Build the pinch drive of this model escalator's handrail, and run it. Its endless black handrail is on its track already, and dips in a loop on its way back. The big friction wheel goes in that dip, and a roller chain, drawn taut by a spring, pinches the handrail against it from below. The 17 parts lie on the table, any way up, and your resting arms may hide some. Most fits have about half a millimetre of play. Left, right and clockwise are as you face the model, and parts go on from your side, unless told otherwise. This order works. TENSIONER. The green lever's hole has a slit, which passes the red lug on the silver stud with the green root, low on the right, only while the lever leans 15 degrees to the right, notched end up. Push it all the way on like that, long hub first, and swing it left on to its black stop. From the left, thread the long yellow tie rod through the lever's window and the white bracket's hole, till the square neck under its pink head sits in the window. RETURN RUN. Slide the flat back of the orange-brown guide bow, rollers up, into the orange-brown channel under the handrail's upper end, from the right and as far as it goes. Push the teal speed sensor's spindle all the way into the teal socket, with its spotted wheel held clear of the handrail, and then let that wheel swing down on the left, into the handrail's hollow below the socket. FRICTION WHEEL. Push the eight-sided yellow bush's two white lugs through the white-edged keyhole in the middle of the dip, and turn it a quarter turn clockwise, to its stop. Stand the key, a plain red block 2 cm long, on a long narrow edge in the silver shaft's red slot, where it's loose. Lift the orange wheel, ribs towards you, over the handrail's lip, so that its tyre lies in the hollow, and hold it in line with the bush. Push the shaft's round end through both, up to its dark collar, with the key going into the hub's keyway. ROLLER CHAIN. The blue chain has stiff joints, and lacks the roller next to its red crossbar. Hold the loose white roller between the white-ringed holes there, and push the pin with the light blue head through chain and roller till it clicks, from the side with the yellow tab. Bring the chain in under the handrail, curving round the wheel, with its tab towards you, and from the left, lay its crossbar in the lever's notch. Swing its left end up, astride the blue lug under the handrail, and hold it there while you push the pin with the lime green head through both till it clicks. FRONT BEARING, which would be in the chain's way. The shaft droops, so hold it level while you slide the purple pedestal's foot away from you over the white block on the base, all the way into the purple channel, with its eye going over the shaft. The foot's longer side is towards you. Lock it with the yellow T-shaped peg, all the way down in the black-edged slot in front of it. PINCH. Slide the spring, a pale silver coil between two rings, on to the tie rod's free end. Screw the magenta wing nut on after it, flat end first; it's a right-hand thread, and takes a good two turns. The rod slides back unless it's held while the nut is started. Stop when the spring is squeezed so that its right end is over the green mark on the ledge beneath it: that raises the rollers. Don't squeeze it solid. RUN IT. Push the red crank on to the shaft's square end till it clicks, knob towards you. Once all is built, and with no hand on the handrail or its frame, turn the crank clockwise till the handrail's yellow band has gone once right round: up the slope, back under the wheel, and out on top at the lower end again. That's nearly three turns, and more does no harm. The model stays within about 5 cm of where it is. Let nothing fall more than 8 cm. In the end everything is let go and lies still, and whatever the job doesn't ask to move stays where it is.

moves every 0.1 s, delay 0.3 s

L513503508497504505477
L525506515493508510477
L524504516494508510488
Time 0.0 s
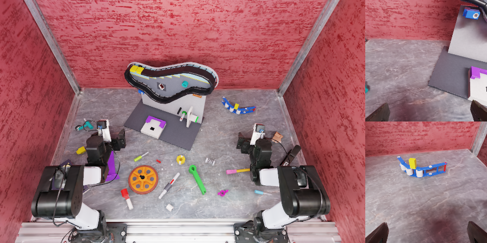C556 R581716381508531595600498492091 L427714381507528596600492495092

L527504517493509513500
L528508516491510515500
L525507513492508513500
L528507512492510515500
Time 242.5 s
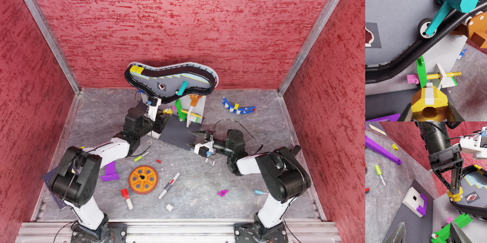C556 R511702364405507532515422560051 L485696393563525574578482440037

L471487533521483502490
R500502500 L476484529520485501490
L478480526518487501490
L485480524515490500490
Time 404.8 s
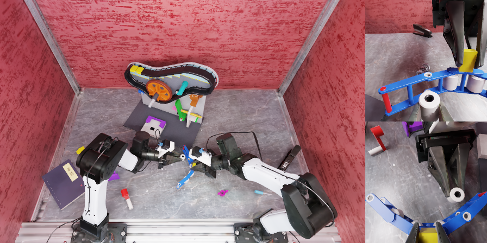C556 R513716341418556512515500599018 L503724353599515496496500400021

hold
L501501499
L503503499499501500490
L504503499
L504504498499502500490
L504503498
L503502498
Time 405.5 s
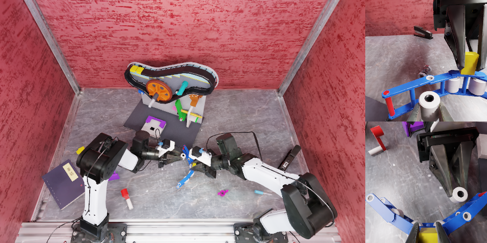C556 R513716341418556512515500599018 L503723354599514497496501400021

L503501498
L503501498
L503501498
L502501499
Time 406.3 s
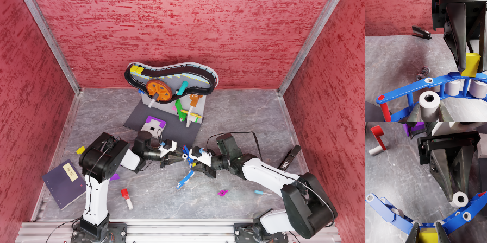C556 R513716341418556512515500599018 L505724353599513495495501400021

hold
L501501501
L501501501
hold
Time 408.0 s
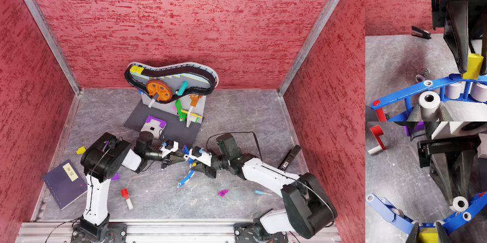C556 R513716341419557513515500599018 L507724353599513495495500400021

L502501500
L502500500
L502500500
L503500500
L503501500
L504501500
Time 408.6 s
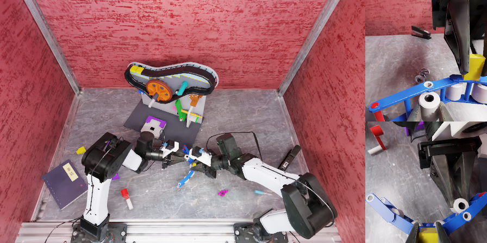C556 R513716341419557513515500599018 L507725353599513495495500400021

L505501500
L505501500
L504501500
L503500500
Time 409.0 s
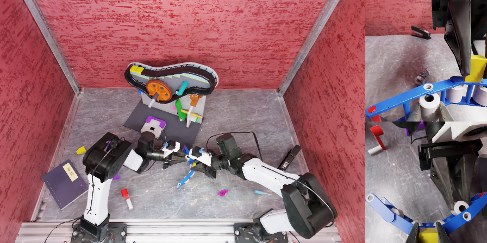C556 R513716341419557512515500599018 L508725353599513495495500400021

L503500501
L503500501
L503500500
L501500500
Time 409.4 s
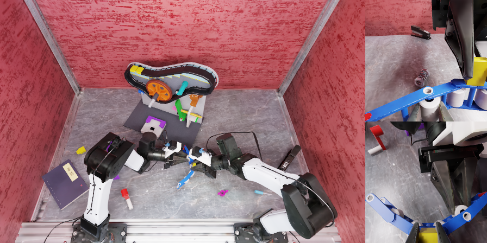C556 R513716341419557512515500599018 L510725353599514495495500400021

hold
hold
hold
L500500500500500500514
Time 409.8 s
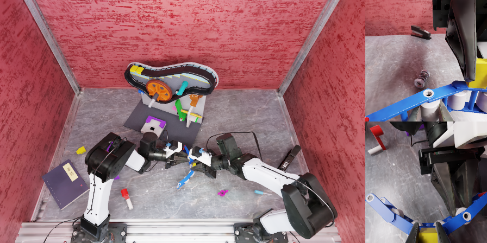C556 R513716341419557512515500599018 L511725353599514495495500400021

L500500500500500500505
hold
hold
hold
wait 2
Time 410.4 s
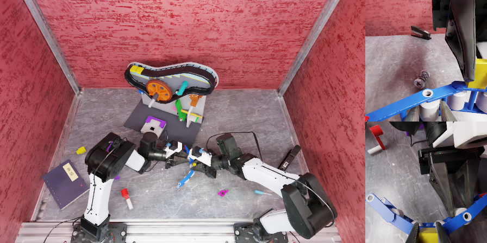C556 R513716341419557513515499599018 L511725353599513495495500400026

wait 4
L497500502
L495500503
L492500503500499500500
L491500501
L488499501
L485498500
L482498499
L480496498
R500501500 L480493497
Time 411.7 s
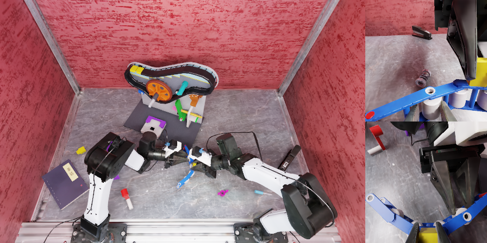C556 R513716341419557513515499599018 L510725354599513495495500400026

R500503499500500499490 L480490496
R499506499500500497490 L481489496502502499500
R499510500500500496490 L481490495502503499500
R499515500500500494490 L484491494502503499500
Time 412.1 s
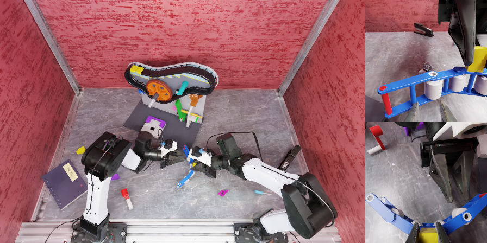C556 R513716341419557513515499599018 L505726355599514497497498400026

R499519501499500492490 L487492494501503499500
R500522501499500490490 L491492493
R500522502500501490490 L494493493
R500515504501501492490 L495492494
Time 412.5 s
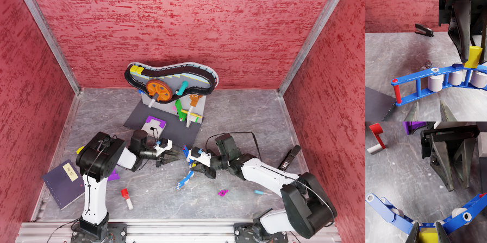C556 R513717340420558512515499599018 L500725355599514497497499400026

R499513505501501493490 L495492495
R499513505501501493490 L495492495
R499511505501500494490 L496493496
R498509506502500495490 L498496497
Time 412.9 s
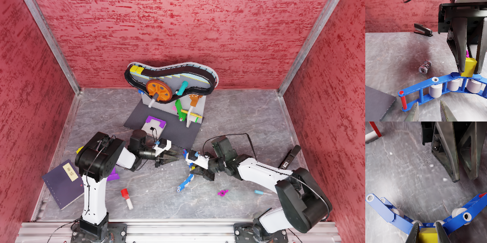C556 R513723340424564511514500599018 L499725355599514496496499400026

R498508506502500497490
R497508506502500497490
R497508506502500498490
R497507505502500498490
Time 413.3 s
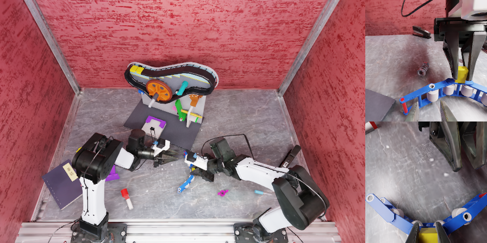C556 R513725339426567511515500599018 L498723354599513495495500400026

R498506505
R498506504
R499506504
R499506503
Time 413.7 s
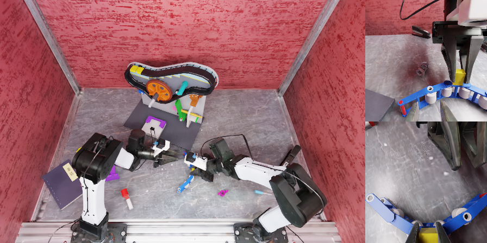C556 R513727340427567511515500599018 L498723353599513494494500400026

R499506503
R499506503
R499506502
R500505502
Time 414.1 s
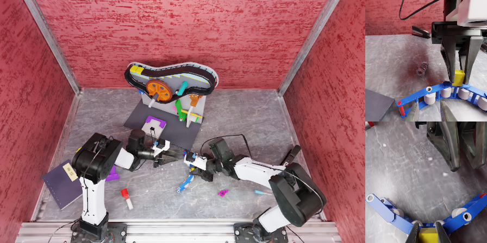C556 R512727340427567511515499599018 L498723353599513494494500400026

R501504501
R502504501
R502504500
R502504500
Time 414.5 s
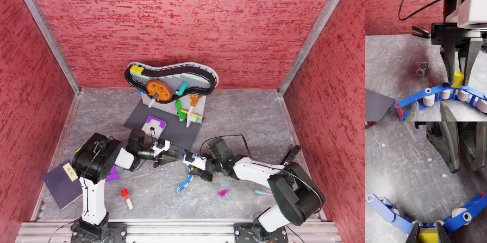C556 R512727341427567512514498599018 L498723353599513494494500400026

R502504499
R502504499
R502504499
R501502499
R501500500500500500490
R501500500500500500515
R501500499500500500515
R501500499500500500513
R500497498
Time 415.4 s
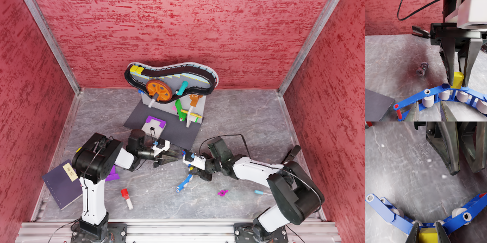C556 R511727341427567512514497599018 L498723353599513494494500400026

R499496498
R498496497
R498496497
R498496497
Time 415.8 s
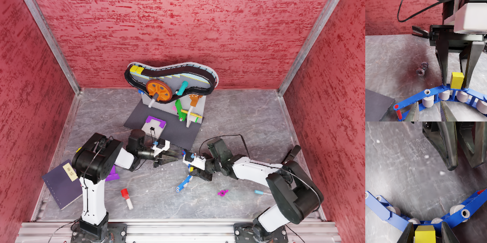C556 R512729342429569513515496599031 L498723353599513494494500400026

R499496498
R499496498
R499496498
R500497499
R500498500
hold
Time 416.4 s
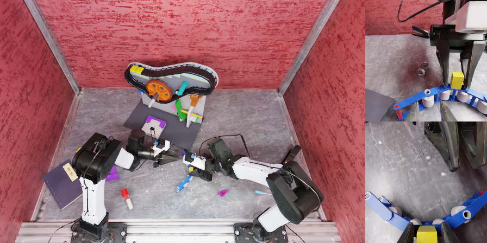C556 R512729341428568513514497599031 L498723353599513494494500400026

hold
hold
R505486501
R510472502500501500500
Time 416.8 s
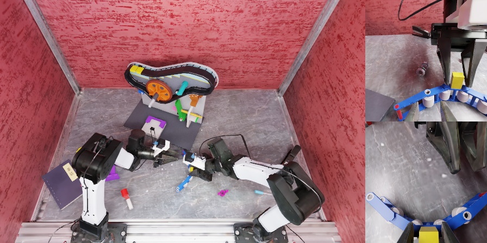C556 R511728341427567512514497599031 L498723353599513495495500400026

R520466502500503496521
R527466505500504492521
R536487503498505484511
R544508501496506477500
R536517499495505480500
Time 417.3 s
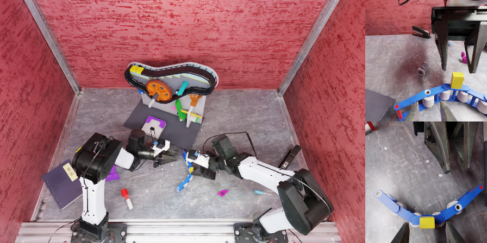C556 R515720341427567514516496599047 L498723353599513495495500400026

R539518498496505478500
R541515500497505477500
R533509503499504481500
R537508500498503479500
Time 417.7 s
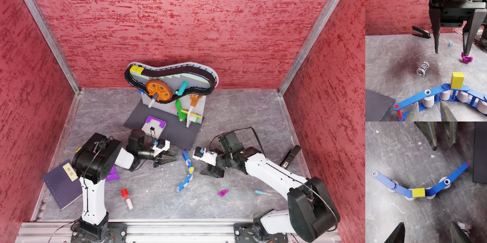C556 R525719341439578515520497598052 L498723353599513495495500400026

R542508497497502477500
R549508493496502473500
R552508489494502471500
R552505485493500470500
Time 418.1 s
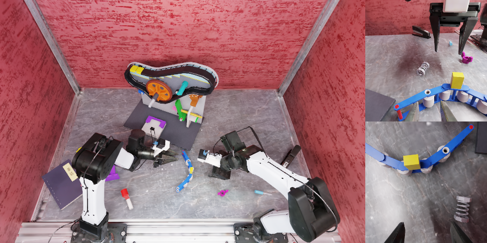C556 R534723340454587515523496597052 L498723353599513495495500400026

R553502483493500470500
R553499481492499470500
R553496479492498470500
R551491479492496470500
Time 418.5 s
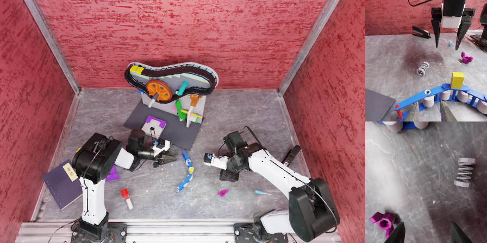C556 R546726338476596511524495597052 L498723353599513495495500400026

R550488479492495470500
R550484479491494470500
R547482480491494471500
R537483485493495477500
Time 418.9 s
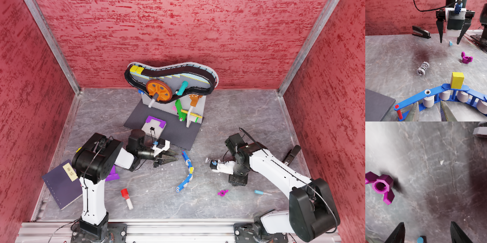C556 R559727332500600504522496598052 L498723353599513495495500400026

R534486487494495480500
R532489489494496482500
R530491490495496484500
R526497491495497487500
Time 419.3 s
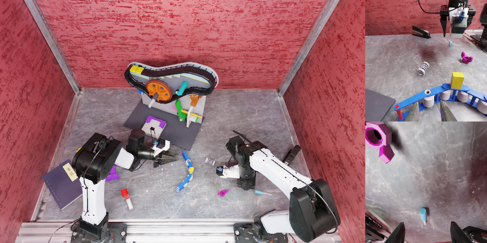C556 R568725327521598498518498598052 L498723353599513495495500400026

R522501491495497490500
R518504492495497492500
R515504494497497493500
R513505496498498494500
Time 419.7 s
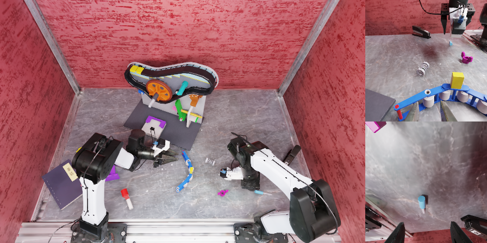C556 R574724326530595497516498599052 L498723353599513495495500400026

R513505497498498494500
R513504498498498494500
R511501498498498494500
R510499498498498494500
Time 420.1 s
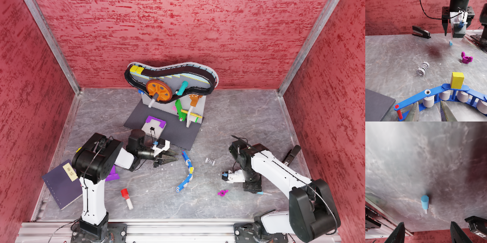C556 R576726325532595495515500599052 L498723353599513495495500400026

R509498497498498494500
R509498497497498494500
R509498496497498495500
R509498496497498495500
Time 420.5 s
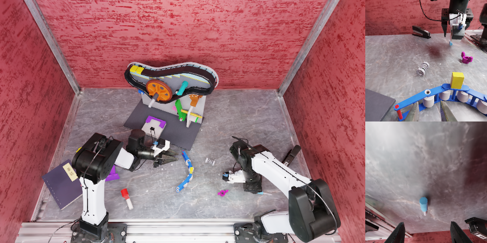C556 R577728325532595496515499599052 L498723353599513495495500400026

R508498496497499495500
R507499496497499496500
R505499495497500497500
R503500496
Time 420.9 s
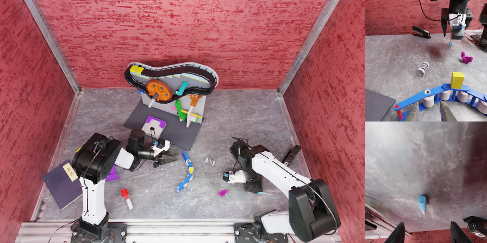C556 R577728325533594497514499599052 L498723353599513495495500400026

R501500497
hold
hold
hold
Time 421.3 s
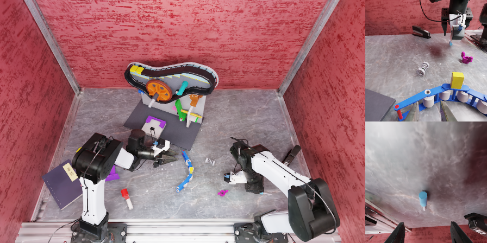C556 R579727324537593495513500599052 L498723353599513495495500400026

hold
R500503500
R501506499
R503509498
R503512500
R503515502502500500500
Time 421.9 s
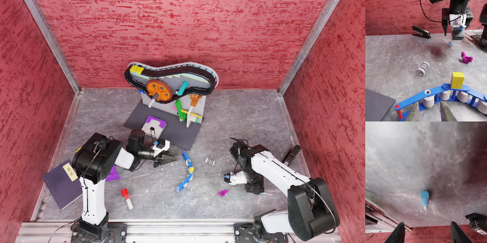C556 R579728324537593494513501599052 L498723353599513495495500400026

R504517503
R505518504503499500500
R505516506504499500500
R503513508504498501500
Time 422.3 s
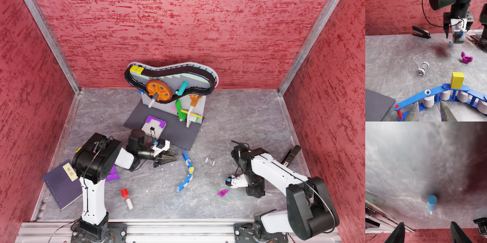C556 R581731321538592491514504599052 L498723353599513495495500400026

R501509510504498501500
R501507509504498501500
R501508508504499501500
R502509506503499501500
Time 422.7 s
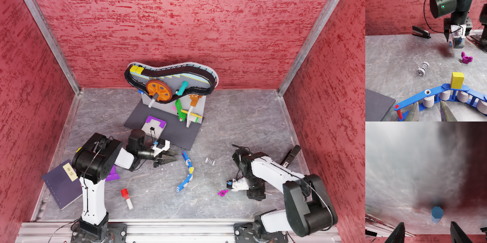C556 R583736320539592491515504599052 L498723353599513495495500400026

R503509506
R502508507503499500500
R501506508503499500500
R500503508503498500500
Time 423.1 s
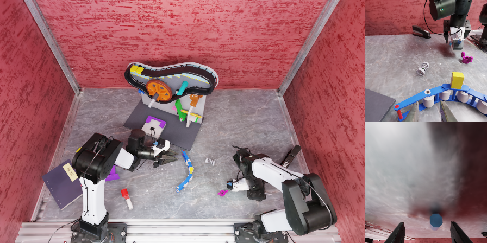C556 R584738320538592491515503599052 L498723353599513495495500400026

R499501507503499501500
R499501506503499501500
R499501506
R499501506
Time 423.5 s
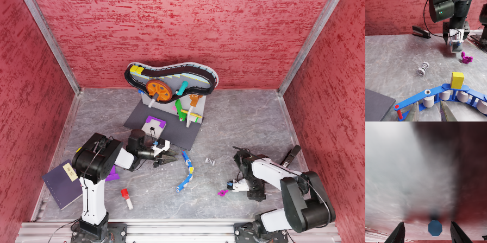C556 R585740320539592492514503599052 L498723353599513495495500400026

R499500505
R499500503
hold
hold
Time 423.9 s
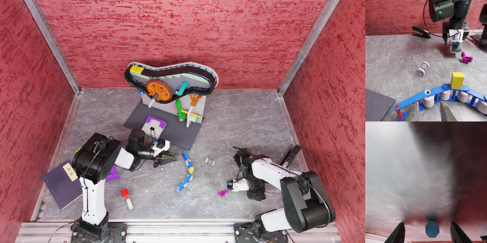C556 R584740321538592493514502599052 L498723353599513495495500400026

hold
R500499501500500500460
R500499500500500500460
R500500500500500500467
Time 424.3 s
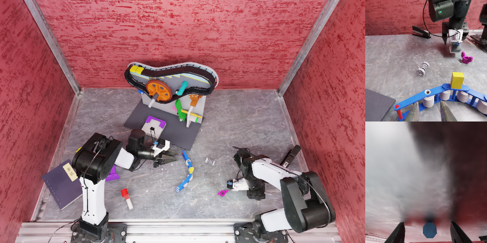C556 R584740322538592494514501599052 L498723353599513495495500400026

R500500500500500500487
R500500500500500500489
R500500500500500500489
R500500500500500500489
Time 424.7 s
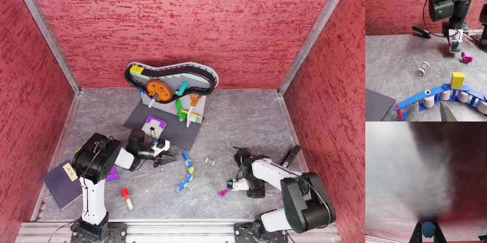C556 R584740322538592494514501599012 L498723353599513495495500400026

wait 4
R500484502
R499469503
R494453506502501502490
R489445507504502504490
R481461507506504509490
R473479507507507514490
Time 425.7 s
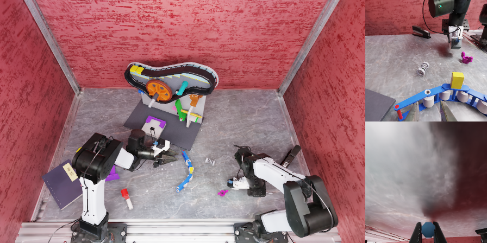C556 R584737322537593495514500599012 L498723353599513495495500400026

R465494510509508518490
R460499518511509521490
R455496526515509524490
R451494532517509526490
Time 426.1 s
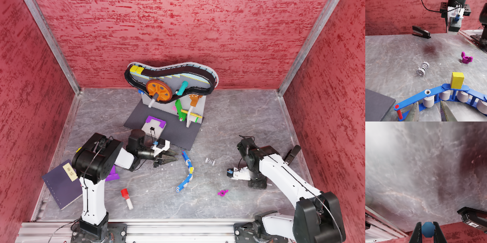C556 R579724327530595504517490598012 L498723353599513495495500400026

R448490535518509527490
R446487536518508528490
R458487529514506522490
R457484528513505523490
